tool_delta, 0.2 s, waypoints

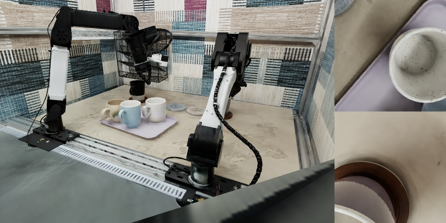R 296 306 931, -6 96 29, 98 0 18, 6. L -86 217 894, 27 96 4, 13 1 -99, 32. Camera 395, 0 38 93, 100 0 0

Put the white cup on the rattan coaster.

R500500500500499499494 L516499586500517499501
